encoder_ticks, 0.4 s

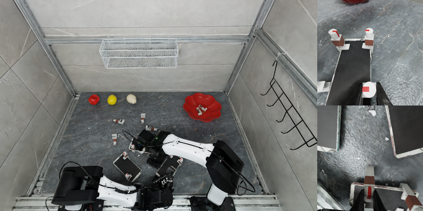R joints 55 96 67 -55 0 -6, 182 -44 73, 5 9 -99, 87 -49 0, 14. L joints -90 107 47 15 -43 -32, 115 -111 49, 68 -51 -52, -62 -79 -3, 17. Camera -122 -57 879, 65 0 -76, -1 -100 0
2678,3141,2807,1427,2046,1980,14,1022,3268,2582,2223,1556,1688,17

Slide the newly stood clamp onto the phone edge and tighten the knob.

2678,3135,2809,1430,2047,1980,0,1022,3268,2582,2226,1556,1688,0
